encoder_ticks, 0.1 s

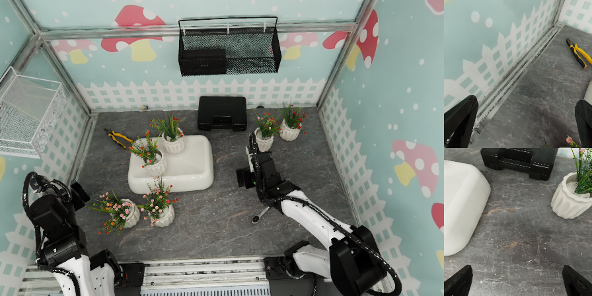R joints 26 68 38 -10 8 7, 322 -173 141, 74 20 -64, 26 -97 -1, 91. L joints 28 25 31 -26 -4 -1, 211 436 232, 77 52 -37, 56 -83 0, 91. Camera -133 -45 957, 56 -3 -83, -4 -100 1
2345,2827,2484,1937,2145,2133,91,2370,2334,2398,1755,2001,2035,91

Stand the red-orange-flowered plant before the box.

2256,2885,2532,1961,2100,2085,92,2370,2334,2398,1755,2001,2035,92
